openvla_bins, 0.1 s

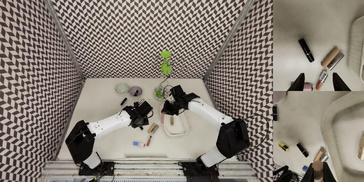R 183 140 854, -43 42 80, 87 42 25, 17. L 35 200 822, 22 34 91, 96 -26 -13, 46. Camera 877, 0 -63 -78

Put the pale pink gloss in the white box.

138 132 128 129 136 121 0 129 131 132 127 118 124 124
